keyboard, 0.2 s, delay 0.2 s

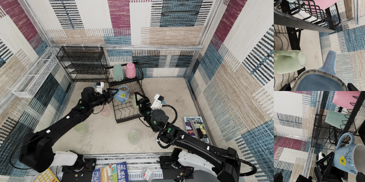R 4 545 383, -47 -3 88, 16 98 12, 93. L -150 628 486, 73 26 64, 42 -90 -11, 68. Camera 882, -1 78 63, 100 1 0

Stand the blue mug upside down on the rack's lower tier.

R> d44 f7 w1 i1 q1 l18 L> d9 f24 w6 i7 e3 j15 x41
